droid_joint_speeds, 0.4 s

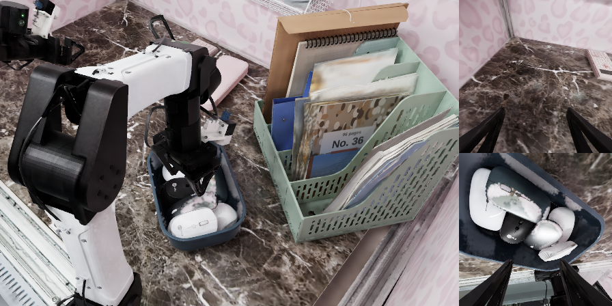R joints 19 96 75 -75 2 24, 256 -225 105, -12 -8 -99, -9 -99 9, 68. L joints 5 89 26 34 -6 -8, 389 354 76, 86 17 -48, 23 -97 7, 89. Camera -39 -567 691, 51 41 -75, 64 -77 1

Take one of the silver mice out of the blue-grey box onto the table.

[-0.09, 0.18, 0.18, -0.16, 0.00, 0.20, 0.24, 0.00, 0.00, 0.00, 0.00, 0.00, 0.00, 0.00]
